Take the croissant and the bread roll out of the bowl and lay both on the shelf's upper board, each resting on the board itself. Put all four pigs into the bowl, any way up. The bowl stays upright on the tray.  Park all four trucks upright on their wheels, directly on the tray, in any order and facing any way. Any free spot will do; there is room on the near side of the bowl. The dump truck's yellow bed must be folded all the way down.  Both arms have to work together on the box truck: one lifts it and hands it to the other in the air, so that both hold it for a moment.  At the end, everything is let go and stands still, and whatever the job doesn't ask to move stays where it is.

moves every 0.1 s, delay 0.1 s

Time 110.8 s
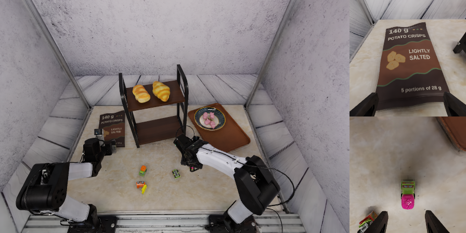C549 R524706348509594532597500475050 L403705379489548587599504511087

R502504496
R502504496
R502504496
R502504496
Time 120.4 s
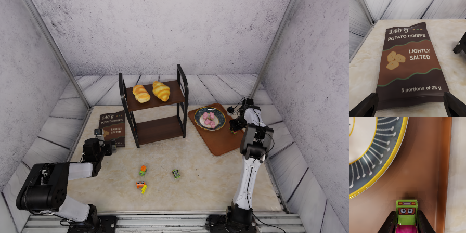C549 R594718410491595529593498536026 L403705379489548587599504511087

R495500501501498503490
R495500500501498503490
R495499501501498503490
R496499500
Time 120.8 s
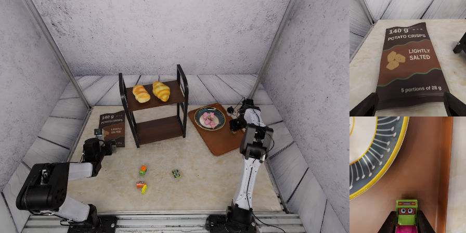C549 R593718410490595530593499536026 L403705379489548587599504511087

R497498501
hold
hold
hold
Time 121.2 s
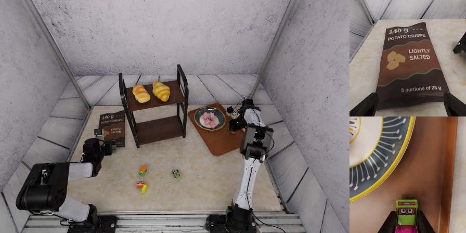C549 R592718411488595530593500537026 L403705379489548587599504511087

hold
hold
R501499500500500499517
R501498500500500499517
R501485498500500499513
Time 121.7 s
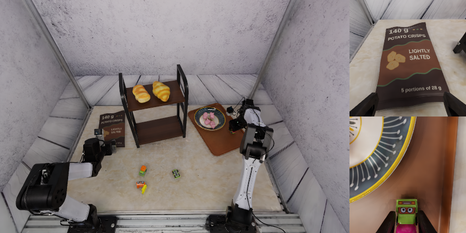C549 R592718411487594530593500537035 L403705379489548587599504511087

R502472496
R492464489500502500500
R483458484500505501500
R472459477500507502500
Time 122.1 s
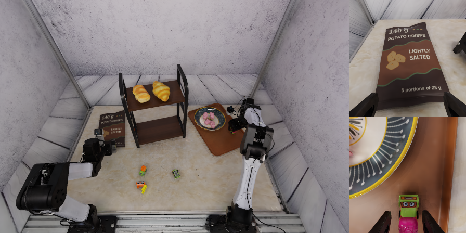C549 R592715409487595528593502537041 L403705379489548587599504511087

R465462474500508502500
R458468474499508502500
R470478484500507501500
R474481486501508500500
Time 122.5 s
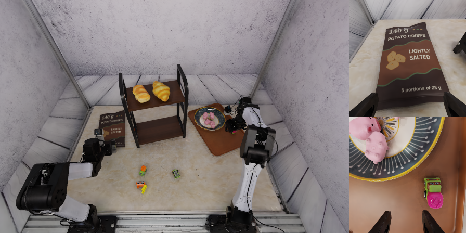C549 R582707400485595526594506533041 L403705379489548587599504511087

R473482484501510500500
R468480478501511500500
R475478487503508499500
R473477488503508499500
